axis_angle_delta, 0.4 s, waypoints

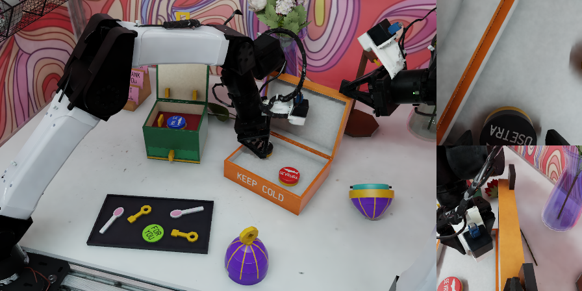R 402 -215 205, 40 81 -42, 90 -45 0, 0. L 386 -63 53, 4 -34 -94, -99 -12 0, 55. Camera -243 -130 566, 74 20 -64, 26 -97 0

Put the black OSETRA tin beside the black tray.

right rotation: 0.67 -0.54 0.51 0.1
left position: 0.1 0.1 -0.2; rotation: 0.65 -0.12 0.75 0.7; gripper: 5.6
